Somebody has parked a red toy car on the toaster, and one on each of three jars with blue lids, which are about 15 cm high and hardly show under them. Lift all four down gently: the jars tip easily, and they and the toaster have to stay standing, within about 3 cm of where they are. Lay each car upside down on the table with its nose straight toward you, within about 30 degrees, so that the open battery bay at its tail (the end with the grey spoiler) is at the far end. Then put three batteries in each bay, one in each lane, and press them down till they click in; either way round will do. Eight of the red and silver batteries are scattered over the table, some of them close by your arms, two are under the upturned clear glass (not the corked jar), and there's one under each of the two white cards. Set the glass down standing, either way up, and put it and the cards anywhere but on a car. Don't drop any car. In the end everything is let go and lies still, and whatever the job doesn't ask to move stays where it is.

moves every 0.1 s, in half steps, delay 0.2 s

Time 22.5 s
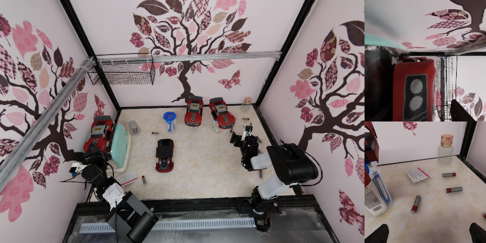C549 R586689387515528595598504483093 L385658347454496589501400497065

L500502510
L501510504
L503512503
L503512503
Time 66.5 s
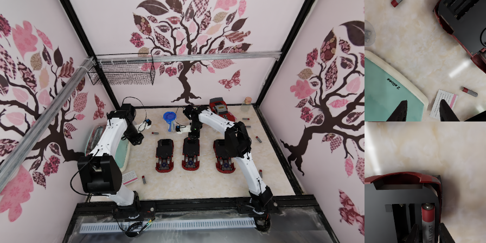C549 R510699385486599502509500600023 L432672363499599517573512433040

R497492495
R500494498500500498477
R501494504500500500477
R500504508502500500492
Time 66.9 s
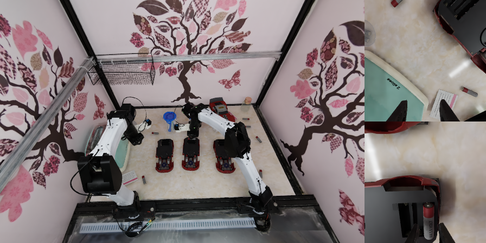C549 R508696385485599503509499600016 L432672363499599517573512433040

R498512509
R500524508502500502500
R501538506
R506548501
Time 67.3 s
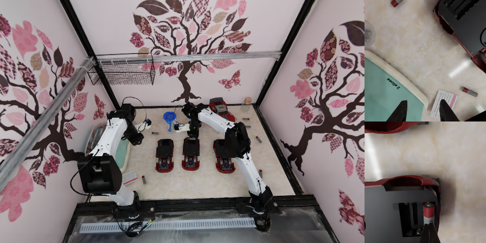C549 R508697385485599503509499600000 L432672363499599517573512433040

R506544501
R511548495
R514558491495500495500
R514558491492500494500
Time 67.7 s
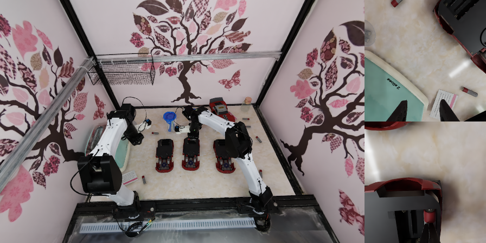C549 R509700385484599505509497600000 L432672363499599517573512433040

R516558490490500492500
R516558490490500492500
R516558490490500492500
R514558491490500492500
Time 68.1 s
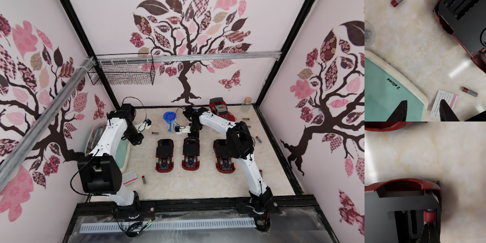C549 R509700385482598506509495599000 L432672363499599517573512433040

R516558490490500490500
R516558490490500490500
R516558490490500490500
R509506494495500495500
R502456500500500500500
R514444499507504505514
R523436501515508511506
